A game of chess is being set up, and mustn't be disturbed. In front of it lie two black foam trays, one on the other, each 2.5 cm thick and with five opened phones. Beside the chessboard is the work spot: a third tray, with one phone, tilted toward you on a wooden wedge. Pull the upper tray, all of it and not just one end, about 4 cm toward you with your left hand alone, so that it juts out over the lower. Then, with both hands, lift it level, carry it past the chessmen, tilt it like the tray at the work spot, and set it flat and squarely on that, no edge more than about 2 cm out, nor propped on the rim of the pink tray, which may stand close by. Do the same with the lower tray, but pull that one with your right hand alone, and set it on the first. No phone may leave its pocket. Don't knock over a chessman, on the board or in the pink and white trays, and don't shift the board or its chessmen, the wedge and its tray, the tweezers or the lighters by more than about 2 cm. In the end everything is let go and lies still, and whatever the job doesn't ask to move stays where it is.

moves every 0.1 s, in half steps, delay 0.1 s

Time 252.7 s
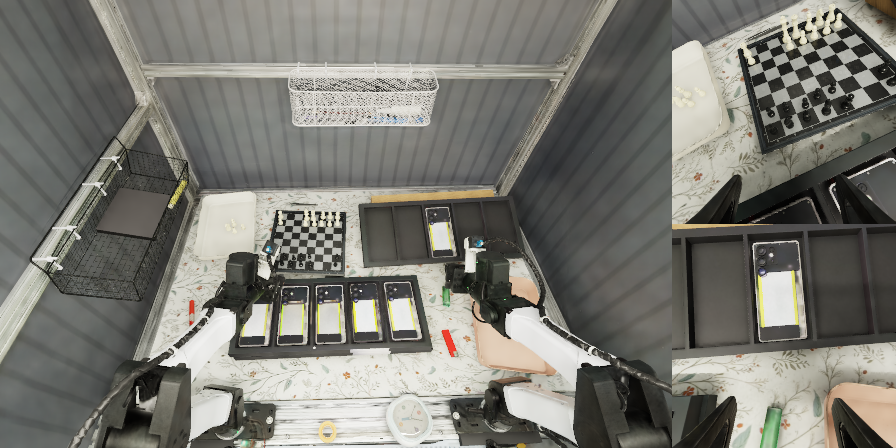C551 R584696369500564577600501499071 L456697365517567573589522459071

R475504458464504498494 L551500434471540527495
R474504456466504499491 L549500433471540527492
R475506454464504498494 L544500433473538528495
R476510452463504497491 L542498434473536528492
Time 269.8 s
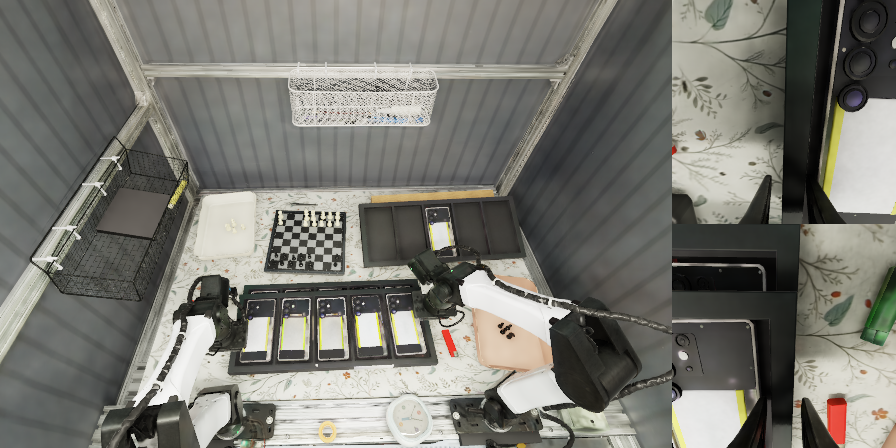C551 R559708344497598519600502506031 L435710323498599514600501506032

R507476483490500497500 L498466499
R511494476488500493500 L498482492
R512500475488498493500 L497486494
R511500481490500494500 L497486498
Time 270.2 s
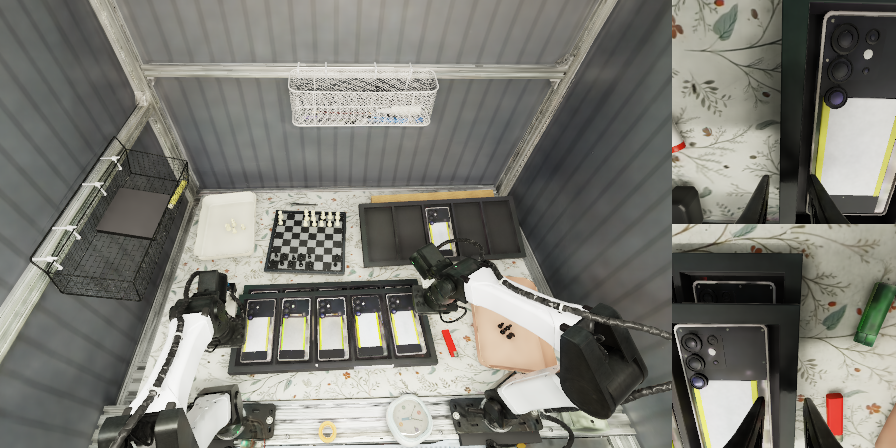C551 R559705345497598520600502506031 L435707323499599514600500506032

R510498483490500494500 L496486500
R509498484490500497500 L496486500
R504500489492500498500 L496490500
R505502491 L496494500
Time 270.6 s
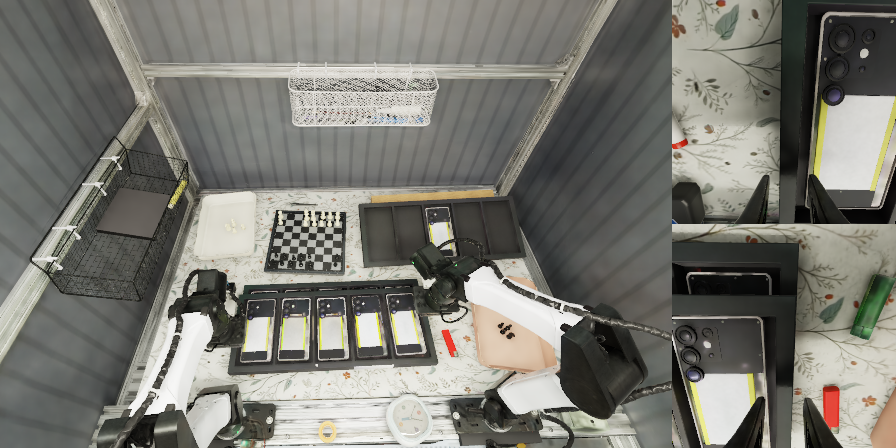C551 R560704343498599517600501506031 L435706323499599515600500506032

R503502495
hold
hold
hold
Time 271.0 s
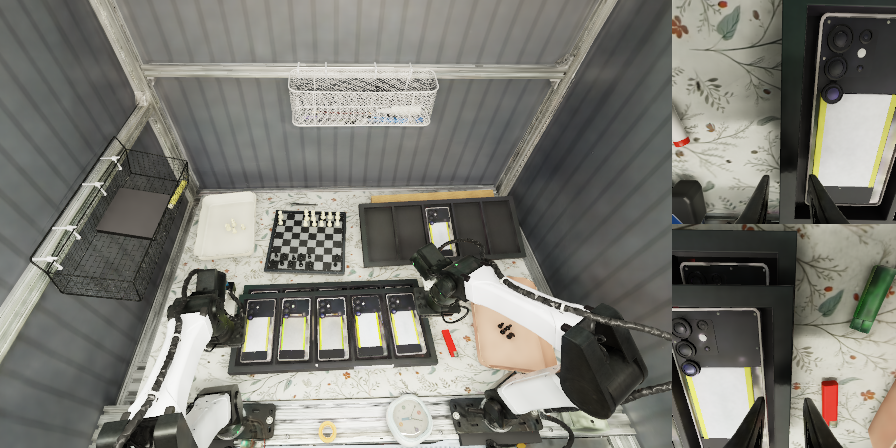C551 R560704342498599515600501506031 L435705323499599514600500506032

hold
hold
hold
hold
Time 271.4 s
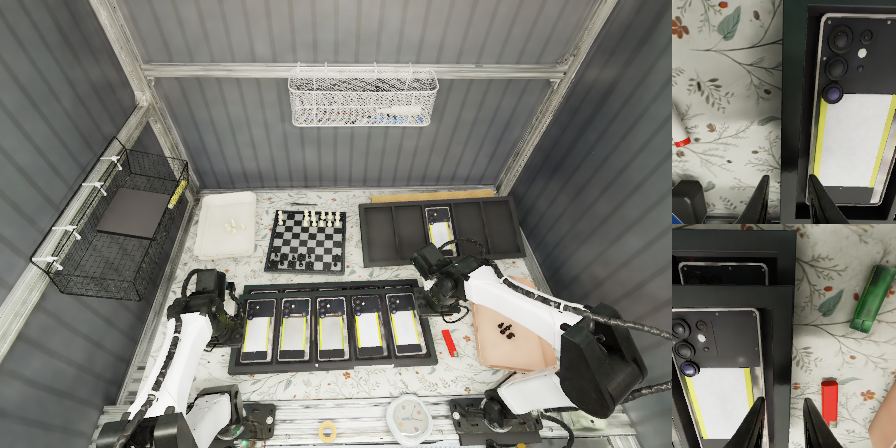C551 R560705342499599515600501506031 L435705323499599515600500506032

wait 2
R498512503497500496500 L497510501491498500500
R498522503494500494500 L495520502483496497500
R498528503491500492500 L495524502479498497500
R500526504491500492500 L497526501479498497500
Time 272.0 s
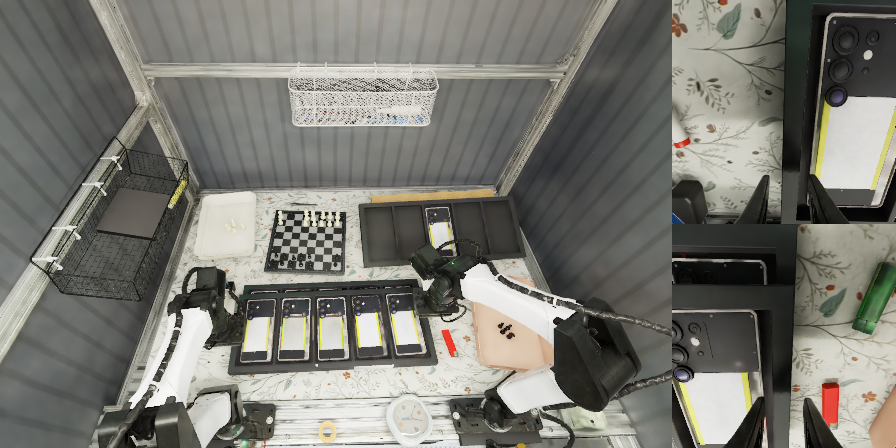C551 R560708342501599511600498506031 L434708323500600507600500507032

R499520506494500494500 L500520500483500497500
R498516503496500495500 L501516503488500498500
R500510500 L500512500490500497500
R500506500 L501508498494500499500
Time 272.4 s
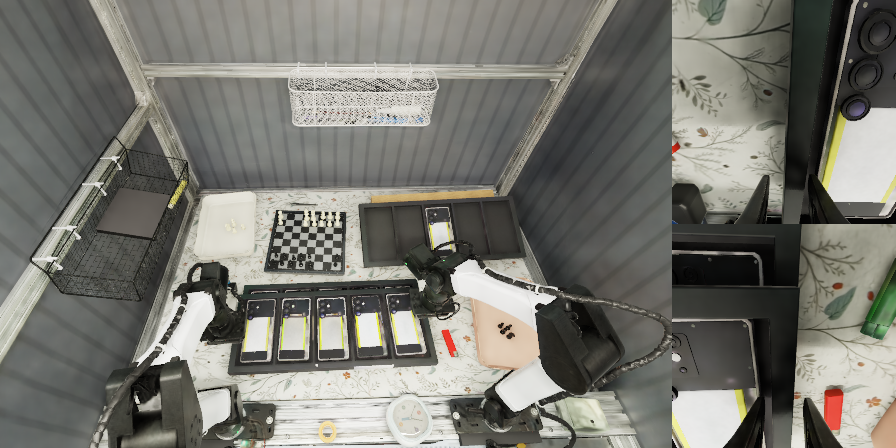C551 R560710343503600507600496506031 L434710324501600499600499507032

R502506501505500503493 L502504497507500499493
R502506501510500506493 L502502497518502501493
R503506499514500508489 L503504495526504503489
R506506497516500509492 L503508490529504505492
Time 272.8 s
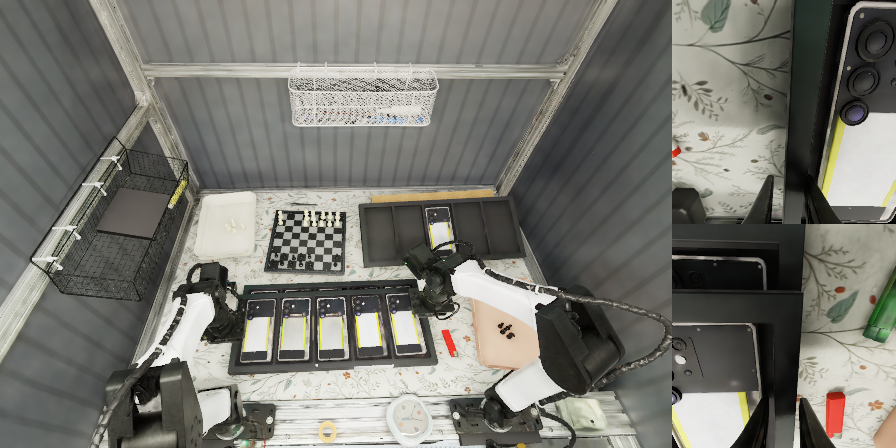C551 R559710343501599510600499506022 L434710325501600507600498507022

R509508496513500505495 L500512491518502505495
R507508499510500503500 L493516492508500507500
R504510500506500501500 L495522493
R504514497 L496528491
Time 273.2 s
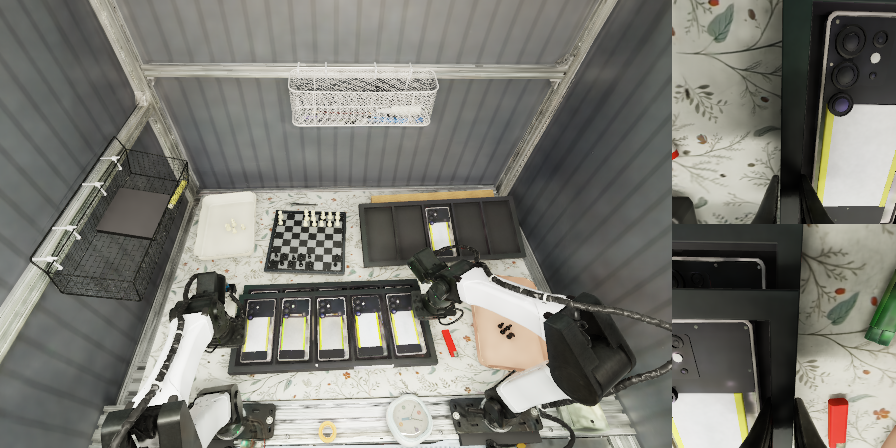C551 R559711343498599514600501506017 L435710324501599516600498506018

R503512495 L498524492
R502510492 L500520491
R502508492501500498483 L499516490495500504483
R504508493501500498483 L499516490495498504483
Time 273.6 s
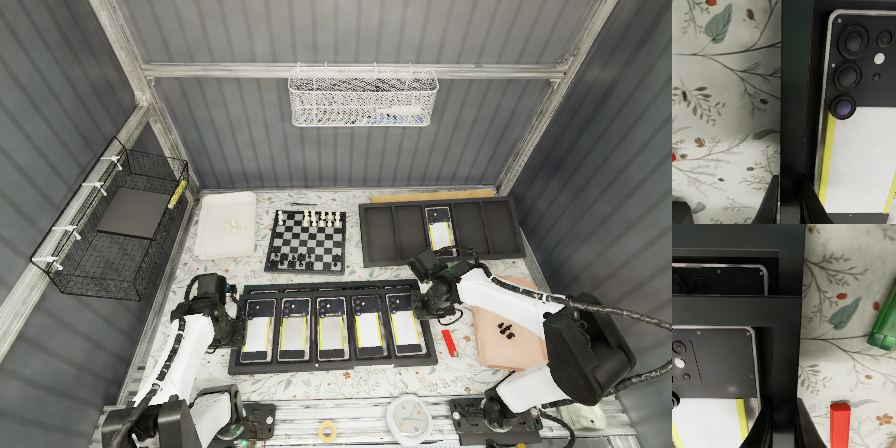C551 R559712344498599515600501506015 L435711325501599516600498505015

R506508494501502498485 L496516491496498503486
R506508494501502498485 L496516491496498503486
R504508493501502498486 L496516491495498504486
R504502493 L499510490
R504496493 L499504490
R504484493 L499492490
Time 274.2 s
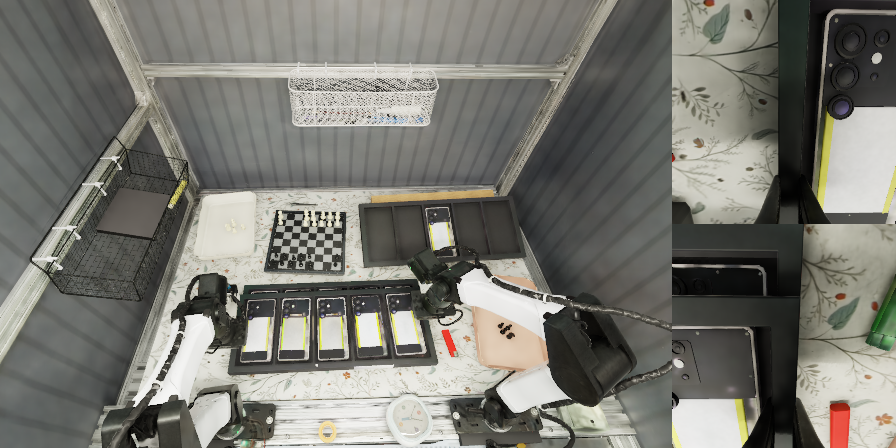C551 R559712344498599516600501505015 L435711325500599516600499505015

R504472493 L499480490
R504452493 L499460490
R504432493 L498440492
R501424498 L497434496
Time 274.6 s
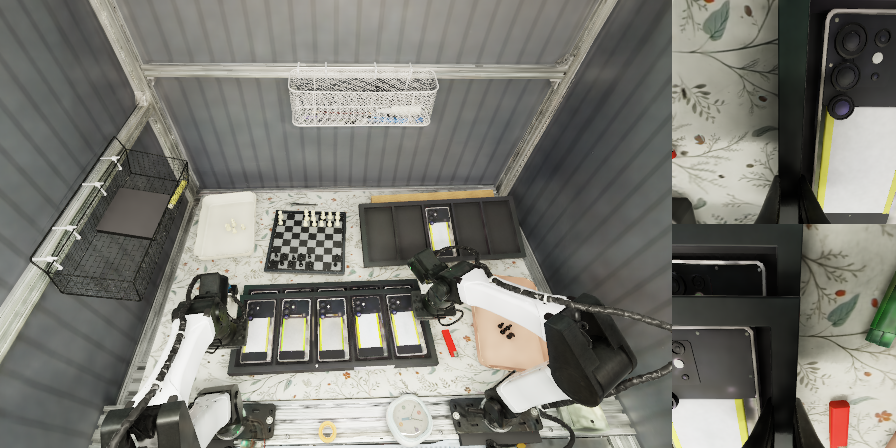C551 R560711341499599512600501505015 L436709323500599512600499505015

R500422509507500499490 L497432505
R500436512509500500490 L496450507508498502490
R500450512509500500490 L496464507506498501490
R501460510509500500490 L496472507506498501490
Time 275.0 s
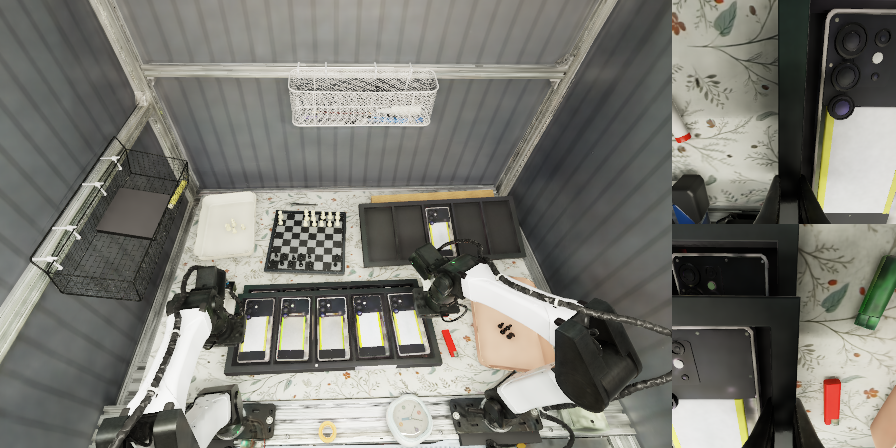C551 R560705341499599511600501505015 L436704322500599511600499505015

R500460512511500501490 L497474510508498502490
R499460513512500500490 L496474511508498502490
R500460516512500500490 L498474512510498503490
R500464516511500501490 L498478512508498502490
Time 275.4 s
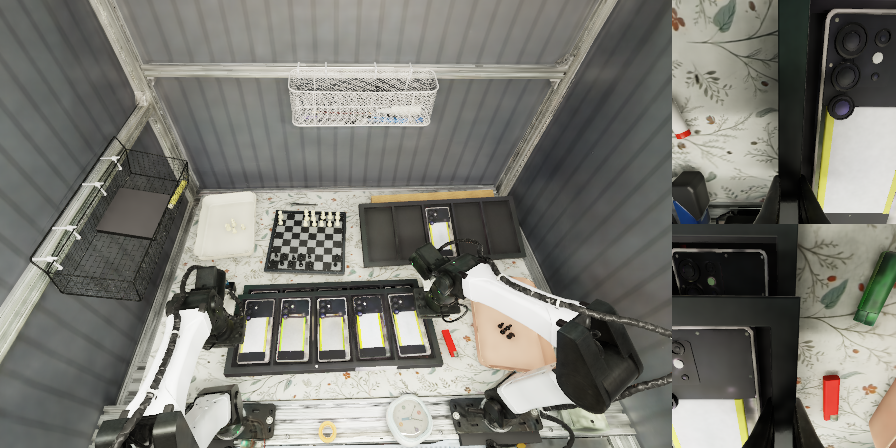C551 R560704341499599511600500505015 L436702322500599512600499505015

R499476513509500500490 L497486510506498501490
R498488508 L495494504
R497496505 L496500500
R498498503 L494502499
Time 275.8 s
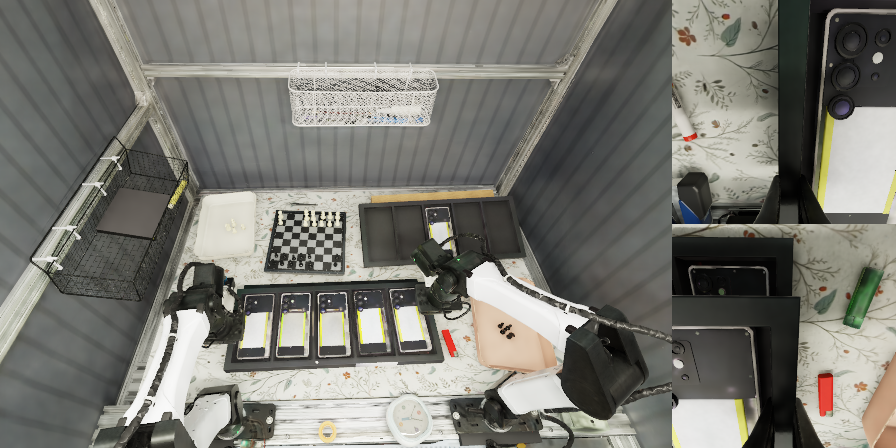C551 R560701342499599514600500505015 L436700323501599515600499505015

R497498505 L496502500
R497500505 L496502500
R497500505 L496502500
R497500505 L496502500
R497500505 L496502500
R498500503 L496502500
R498500503 L496502500
R498500503 L496502500
L497502498
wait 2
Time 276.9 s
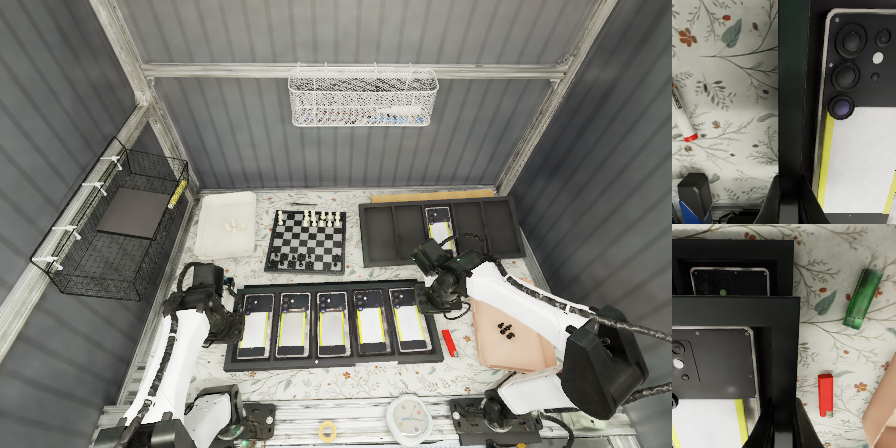C551 R560701342499599515600500505015 L436700324500599515600499505015

L497502496
R516478512 L516484512
R534458521 L535464527498498503490
R554448535501498503490 L555454540
R565452539 L566456542
R558464528498496503490 L559470526498496503490
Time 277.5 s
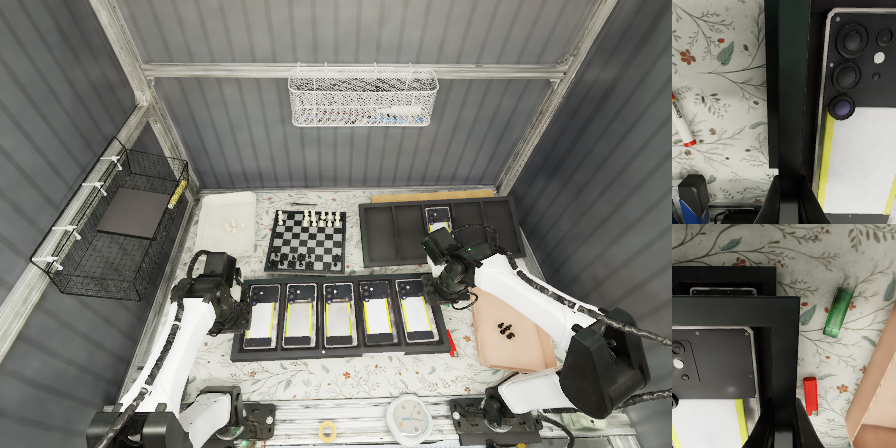C551 R567694349499598518600500504015 L443694331500598517600499504015

R556478527495494504490 L560482524495496504490
R556488531494494506490 L561488525495496504490
R551494536494494506490 L558492528494494506490
R551500545494492506490 L558496528494494506490
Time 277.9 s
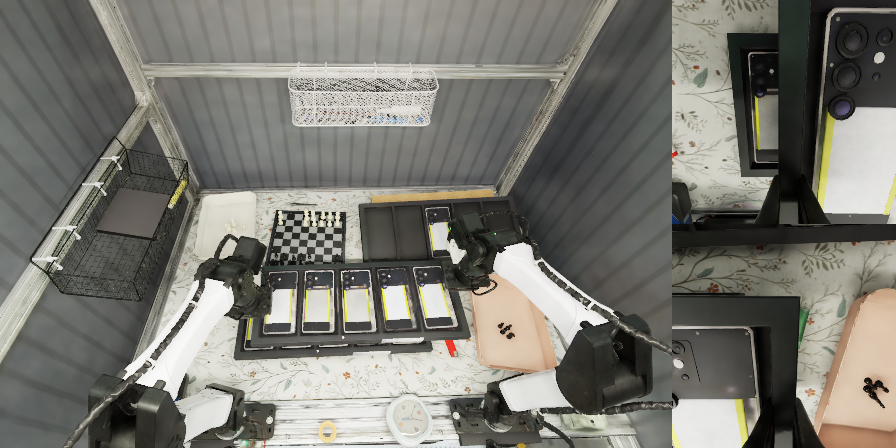C551 R579690355500598519600499504015 L454691338501598518600499504015

R550502549496492507490 L557496530496492507490
R547502547496492507490 L553498528496492507490
R549500548496492507490 L556496531496494507490
R550500549497492510490 L556496531496494507490
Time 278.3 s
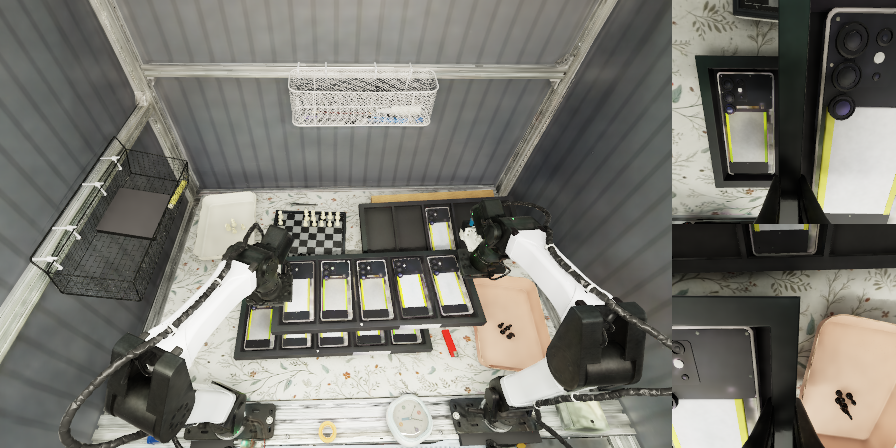C551 R589689363500598518600499505015 L465691344501598518600499505015

R548502545495492509490 L553496528496494507490
R551502545495492509490 L556496527496494507490
R550502546495492509490 L556496527495494509490
R547504543495492509490 L553494525495494509490
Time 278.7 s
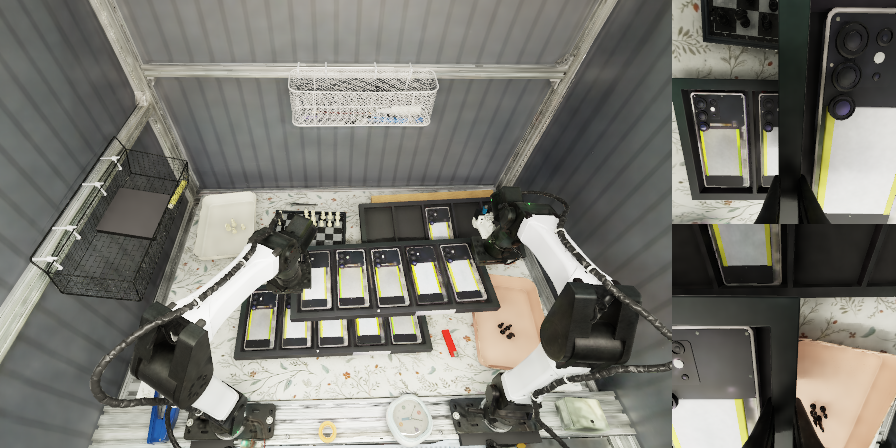C551 R600688372500598519600499506015 L476689352500598519600498506015

R546504544495492509490 L552496527495494509490
R544506543495492509490 L551496524493494508490
R543506542494492510490 L547496522493494508490
R541502546501492510490 L548496529501494507490
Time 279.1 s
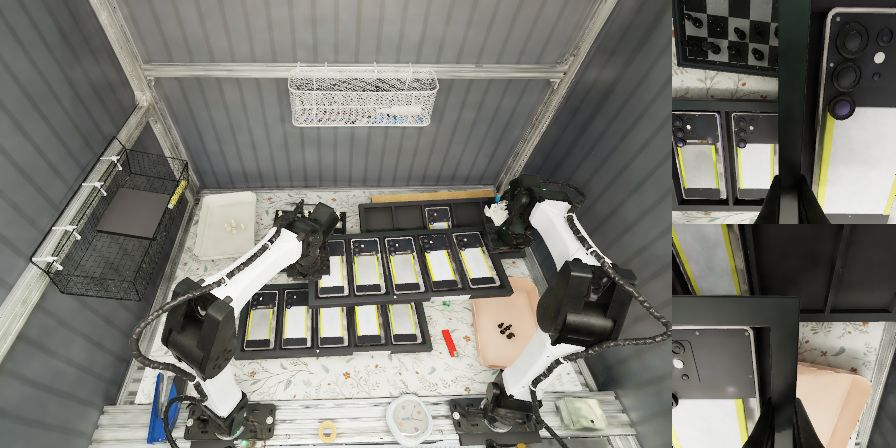C551 R610687382500598520600499507015 L486688361500598520600499507015

R541500550508492509490 L547496531507494508490
R531500543510494510490 L536494525508494509490
R531496552515494511490 L538494535514494508490
R534494563522492510490 L539492545520494509490
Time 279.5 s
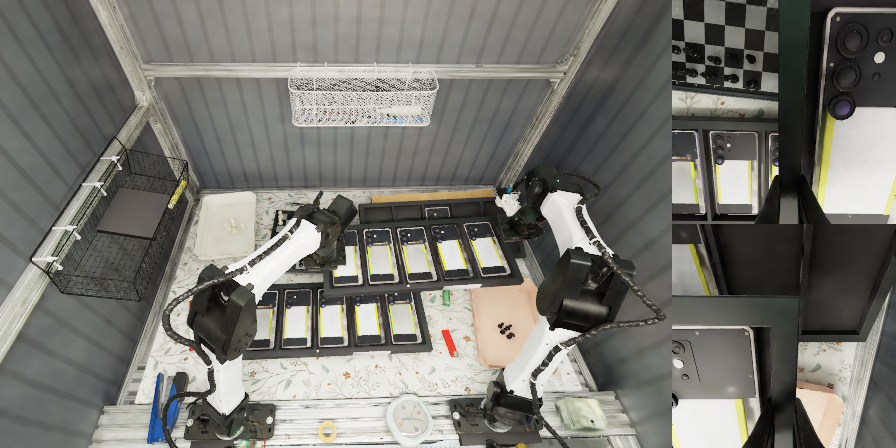C551 R618685389500597525600499507015 L494688367500597524600498507015

R528492564524492511490 L535492545520494509490
R531488570529492509490 L536492555526494508490
R532484578532492509490 L537488560528492507490
R527484575531492510490 L533488555528492507490
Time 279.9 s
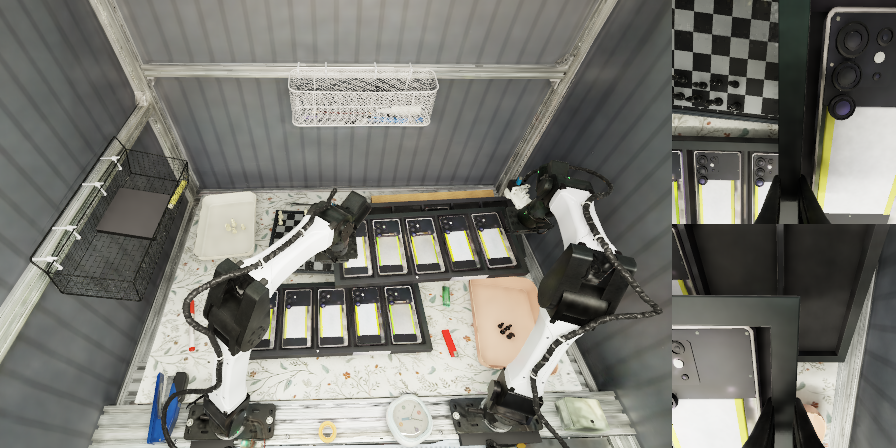C551 R625684397499594534600499507015 L501687375499594533600499507015

R532478582535490508490 L537484564531492506490
R534474586537490507490 L540480568534492505490
R528474580535490508490 L534478565531492506490
R533470585539490508490 L537474569534490505490
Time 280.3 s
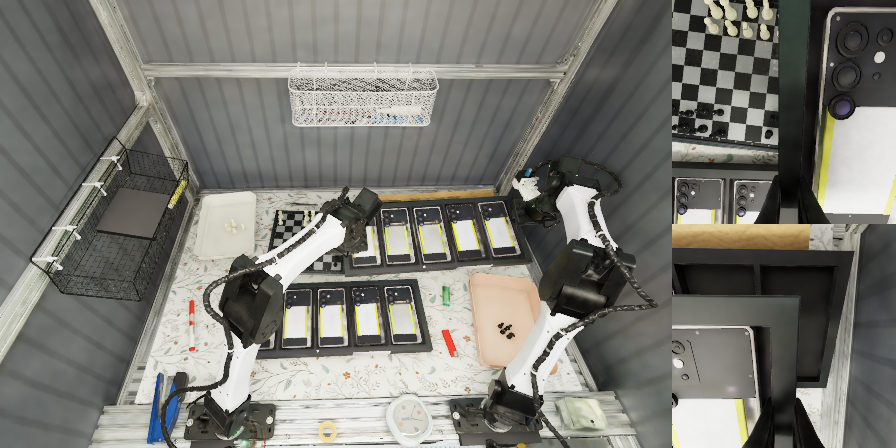C551 R631682406498589545600499508015 L508687384498590544600499508015

R535464589542490507490 L541470574536490504490
R529464583540490506490 L533470567535490503490
R533462588538488505490 L539468573533490503490
R537460594535488503490 L542466576531490502490
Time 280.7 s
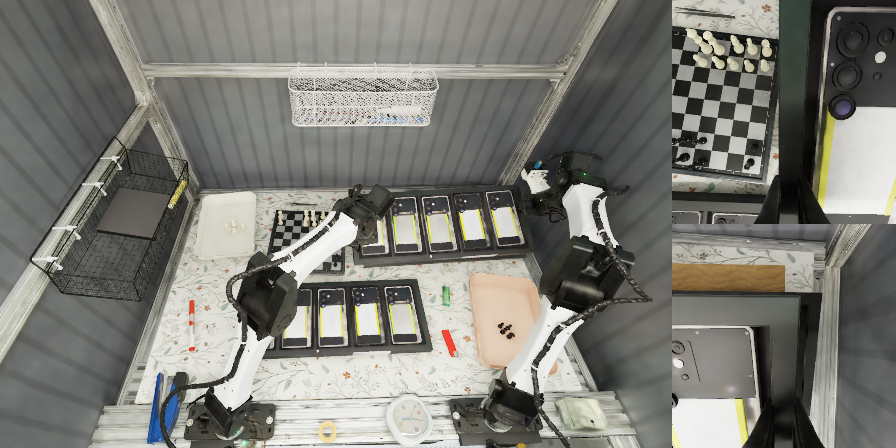C551 R638681414497584554600498508015 L514687392496585553600499508015

R527462579530488503490 L532464562527490501490
R519484564523490504490 L525480549521492500490
R514502552516490504490 L519494536513494501490
R513518551516490504490 L519506536512494500490
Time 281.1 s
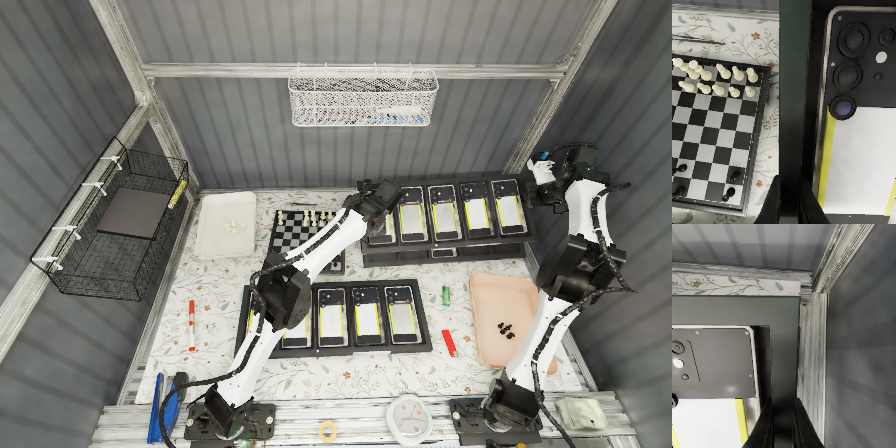C551 R643680423497581559600498509015 L519687401496581558600499509015

R510530547514490503490 L515520534512494500490
R504530534514492503490 L510518524511494501490
R503522531514492503490 L508512523512494500490
R501518531516492504490 L507510520512496500490
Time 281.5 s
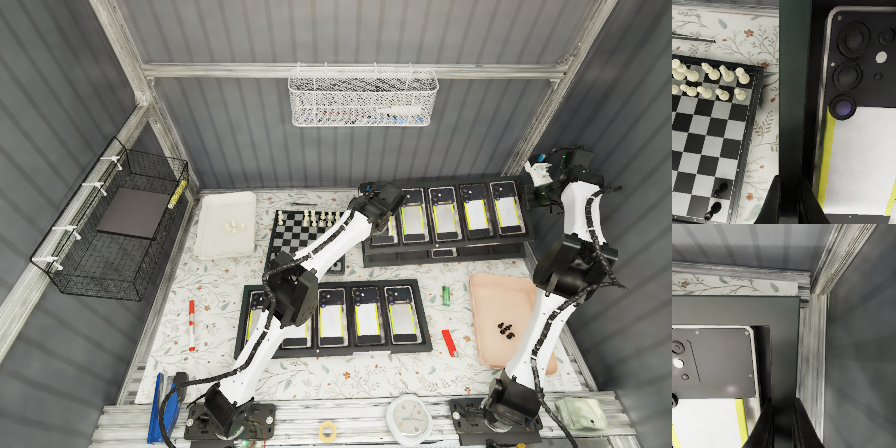C551 R645686426496581559600498509015 L521693403495582557599499510015

R501516531517492503490 L506510522513496498490
R501528519510494503490 L506520510507496499490
R500534509503494504490 L505524503502498501490
R501530503500496504490 L506522497498500499490
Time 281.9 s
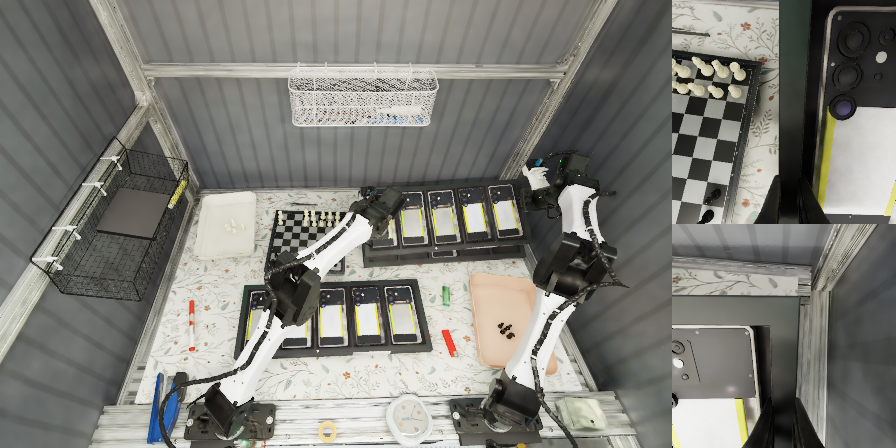C551 R645690426496581558600498509015 L521697403495582557599500510015

R499524502 L505518498
R499528497498498503490 L504520493497500501490
R498532495497498505490 L503520490496502503490
R499530493497498505490 L503520490496502503490
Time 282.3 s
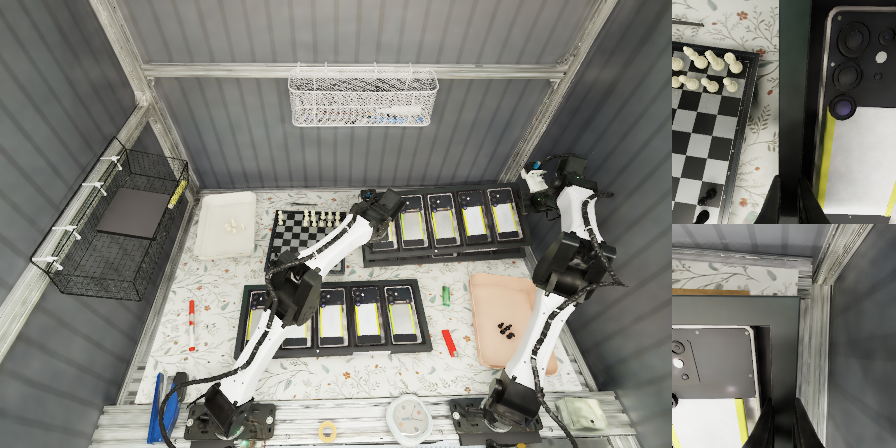C551 R645693425497583556600498509015 L522700402495583555600500510015

R499528493494498506490 L503520490495502502490
R498528492494500506490 L503520490
R499528490494500506490 L502520488494502503490
R497528489494500506490 L501520489495502504490
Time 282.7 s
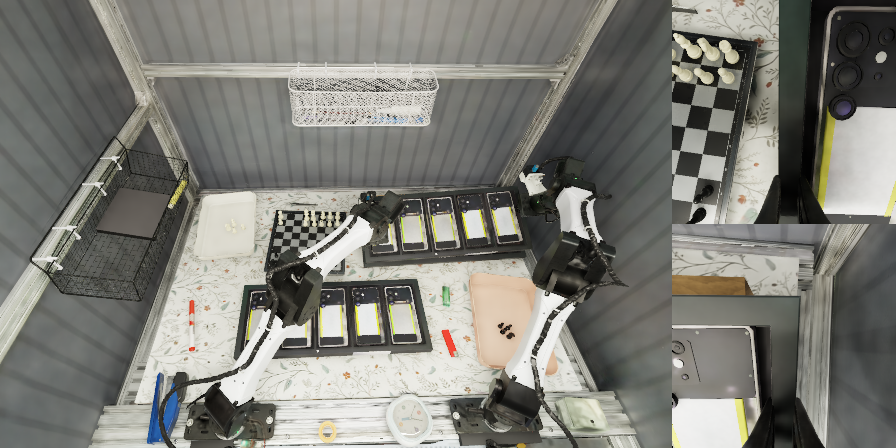C551 R645695424497585553600498509015 L522702401496585552600499510015

R498526492496500507490 L500514491
R496524495498500508490 L499512493
R495520497498500508490 L499508493
R495520497500500509490 L498508495
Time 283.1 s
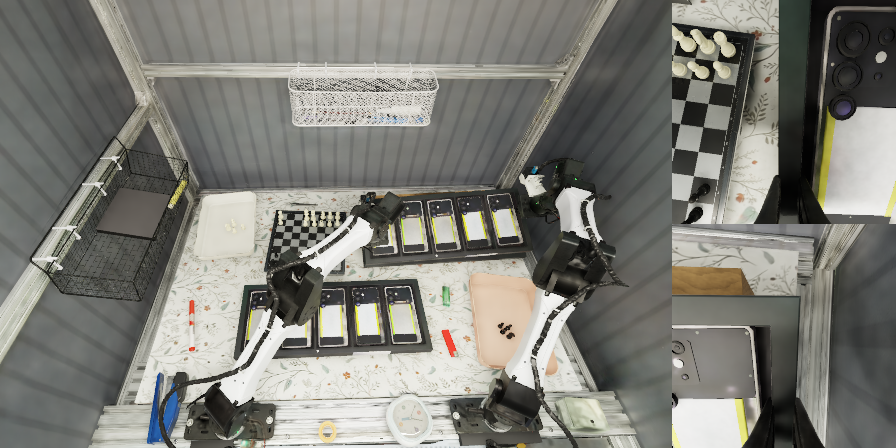C551 R646696423498585552600497509015 L522703401496586551600499509015

R495518497500500509490 L498508495
R495518497500500509490 L498508495
R497516498500500509490 L498506495
R497514498501498507490 L500506496
R497512498499498506490 L500506496
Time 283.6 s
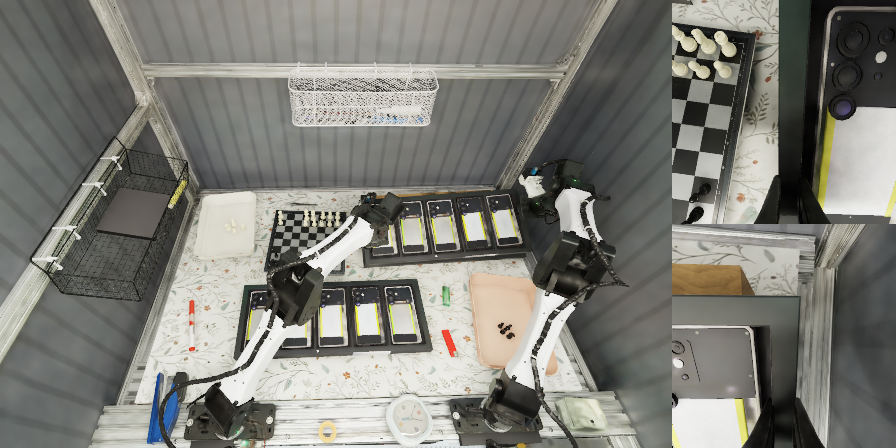C551 R646697423497585552600498509015 L522703401495586551600500509015

R497510498 L500506496
R497504498 L499504497
R497502498 L499504497
R497498498
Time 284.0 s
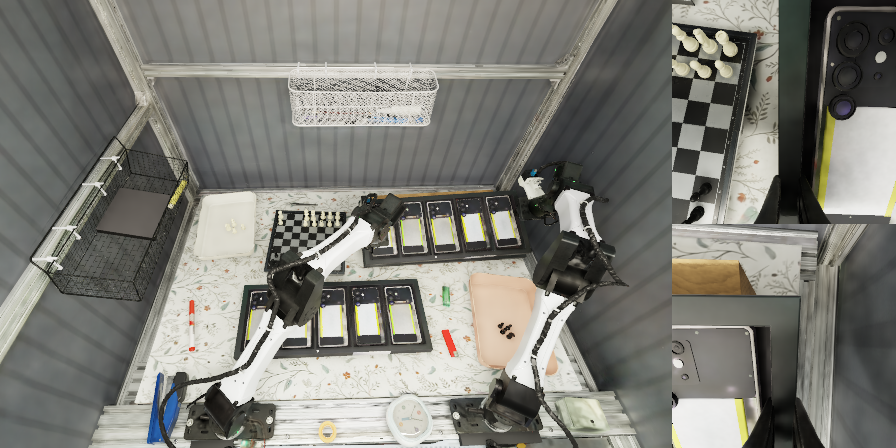C551 R645699423496586552600499509015 L522704400494585552600501510015

R497496498
R497496498
R497494498
R496496500
R496496500
R496494500
R496494500
